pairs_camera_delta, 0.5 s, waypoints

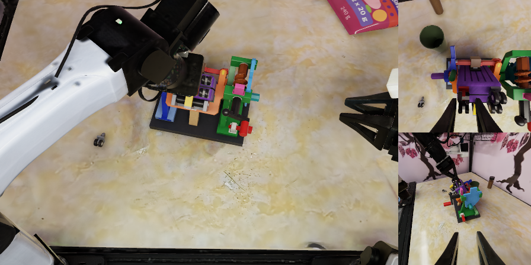R 249 -34 535, -84 -28 46, 47 -81 36, 29. L -37 -104 602, 12 -7 99, 98 19 -11, 29. Camera 712, -1 -41 -91

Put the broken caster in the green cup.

R: position x=+0 y=+0 z=+0 grip=+1 | L: position x=-1 y=-4 z=+10 rotation rx=+0.0 ry=-0.5 rz=+0.2 grip=+1
